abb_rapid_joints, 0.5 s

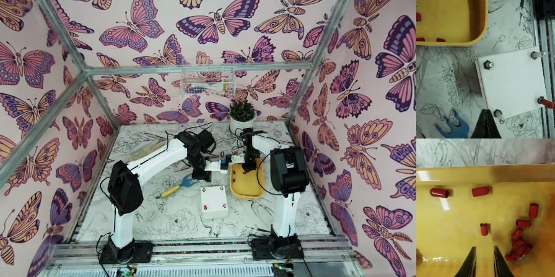R joints 11 115 83 -60 0 -70, 358 -237 47, -3 1 -100, 98 -17 -3, 21. L joints -45 116 106 -73 23 50, 243 -36 156, -21 -36 -91, -98 14 17, 0. Camera -134 -38 874, 65 0 -76, -2 -100 -2
T_ROB_R: MoveAbsJ [10.7,115.1,83.0,-59.5,0.1,-69.7], vmax, fine, tool0;
T_ROB_R: g_MoveTo 20.9;
T_ROB_L: MoveAbsJ [-45.3,115.7,105.5,-73.0,23.4,49.7], vmax, fine, tool0;
T_ROB_L: g_MoveTo 0.0;

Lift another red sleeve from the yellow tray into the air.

T_ROB_R: MoveAbsJ [11.0,113.7,84.0,-61.2,0.7,-5.2], vmax, fine, tool0;
T_ROB_R: g_MoveTo 21.2;
